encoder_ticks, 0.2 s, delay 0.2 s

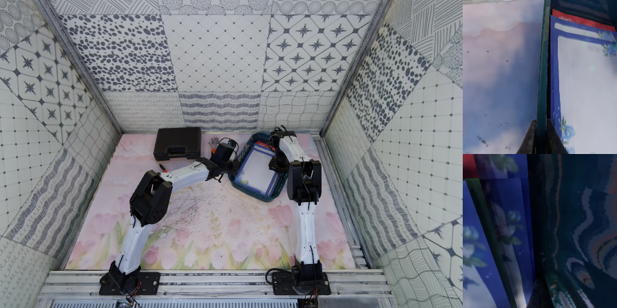R joints 3 140 121 -77 9 33, 451 -300 17, -11 -16 -98, -48 -86 20, 0. L joints -39 132 101 -14 -3 -18, 478 -73 64, 57 -42 -71, -41 -89 20, 8. Camera -110 -59 890, 62 0 -78, 0 -100 0
2084,3639,3430,1172,2153,2421,0,1601,3545,3199,1890,2011,1847,8

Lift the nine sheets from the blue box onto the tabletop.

2096,3636,3436,1185,2122,2423,0,1601,3544,3199,1889,2011,1847,3
